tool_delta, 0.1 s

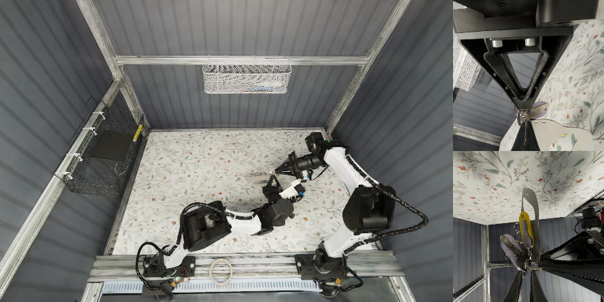R 221 700 428, -83 56 0, -6 -9 -99, 9. L 197 713 403, 8 4 100, 49 87 -7, 2. Camera 900, 0 79 61, 100 0 0

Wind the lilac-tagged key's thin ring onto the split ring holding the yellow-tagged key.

R493499497500500500499 L502501499500500489498
